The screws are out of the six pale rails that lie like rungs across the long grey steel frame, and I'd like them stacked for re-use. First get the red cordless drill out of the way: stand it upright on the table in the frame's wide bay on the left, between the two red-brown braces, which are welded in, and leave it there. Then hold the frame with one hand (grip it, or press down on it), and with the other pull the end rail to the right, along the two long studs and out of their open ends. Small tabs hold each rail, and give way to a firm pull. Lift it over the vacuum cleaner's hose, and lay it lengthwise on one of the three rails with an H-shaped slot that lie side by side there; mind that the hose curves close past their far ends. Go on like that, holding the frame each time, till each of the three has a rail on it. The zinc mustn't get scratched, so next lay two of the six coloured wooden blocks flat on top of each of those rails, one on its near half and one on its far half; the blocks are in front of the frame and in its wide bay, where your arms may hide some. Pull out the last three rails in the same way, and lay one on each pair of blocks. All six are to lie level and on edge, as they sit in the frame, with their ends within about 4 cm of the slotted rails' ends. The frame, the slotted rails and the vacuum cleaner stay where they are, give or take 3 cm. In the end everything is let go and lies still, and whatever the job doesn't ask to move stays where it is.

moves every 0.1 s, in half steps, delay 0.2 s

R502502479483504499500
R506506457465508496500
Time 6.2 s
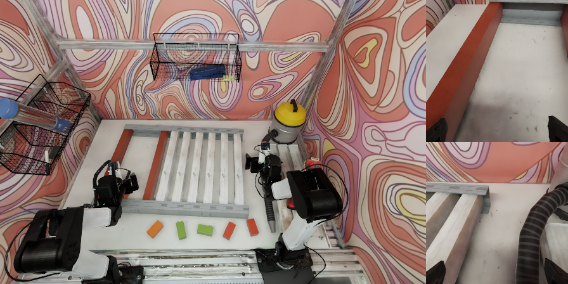C551 R557700390489533594599505510094 L406703363481545587598503519094

R505462432457510494500
R504422417455514495500
R508390410457516496500
R516384401455516497500
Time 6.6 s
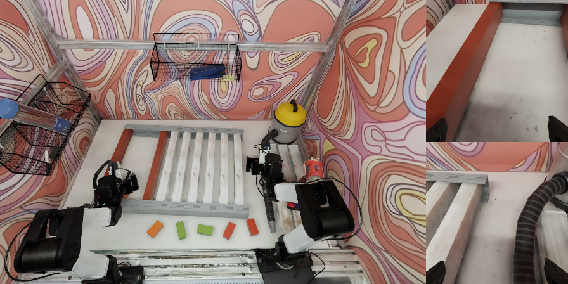C551 R557692383491545589600504508094 L406703363481545587598503519094

R527402388446518495500
R534412377442518494500
R545418365440518495500
R555418356440518495500
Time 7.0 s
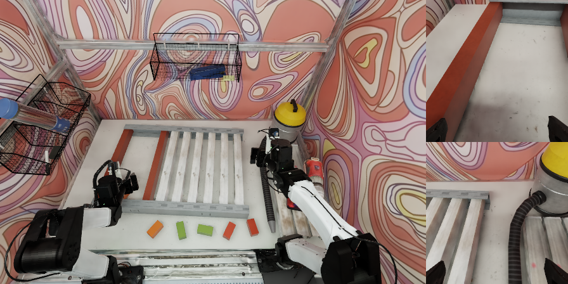C551 R558668373495553585600505502094 L406703363481545587598503519094

R568430350441516497500
R575440348442516501500
R589468358448512501500
R592486374454504499500
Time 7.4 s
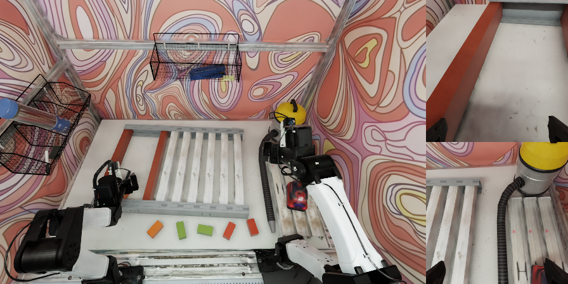C551 R565648357502568573600504493094 L406703363481545587598503519094

R594524395458504498500
R588544411464502498500
R560548434473500502500
R539544455480500504500
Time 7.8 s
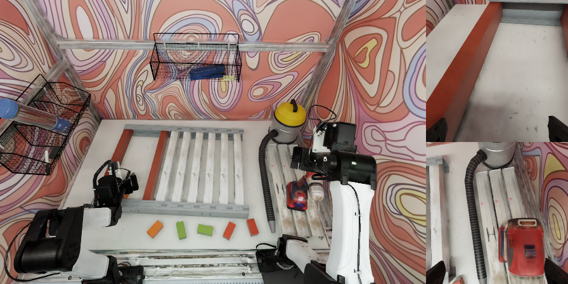C551 R587645339514582556597500476094 L407703363481545587598503519094

R508528477489492503500
R495512489495492504500
R492504494497492503500
R492502494499496504500
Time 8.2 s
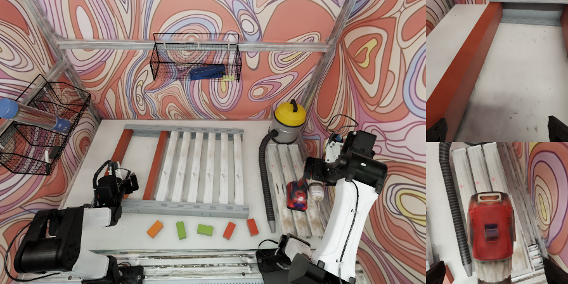C551 R593650333515586549596498474094 L407703363481545587598503519094

R492502494
R493502496
R493502496
R495502497
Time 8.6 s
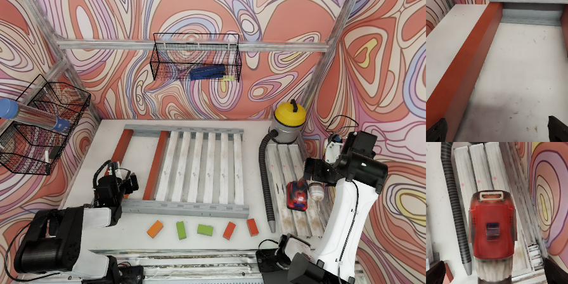C551 R593650333513586549597499475094 L407703363481545587598503519094

hold
hold
hold
hold
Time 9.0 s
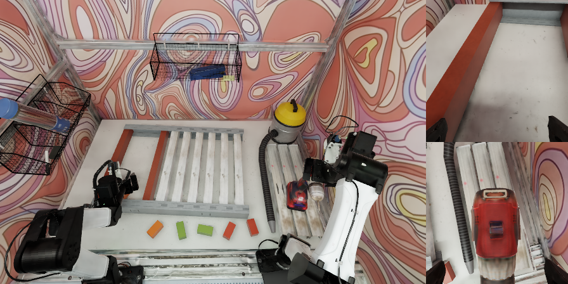C551 R592650333512586549597500476094 L407703363481545587598503519094

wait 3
R506508513501498498500
R512518526505498496500
R515528537507496496500
R517532543509496495500
R516530545509494495500
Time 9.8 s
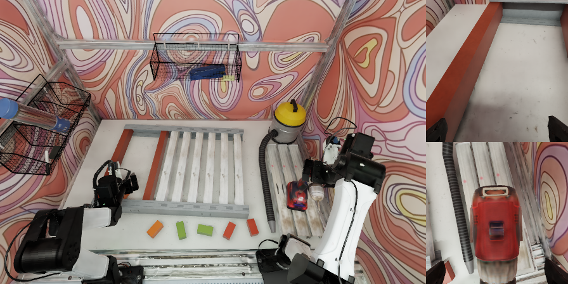C551 R593655334511587547597501476094 L407703363481545587598503519094

R514530546509494495500
R510528539505494496500
R506528534503494497500
R504516526503496497500
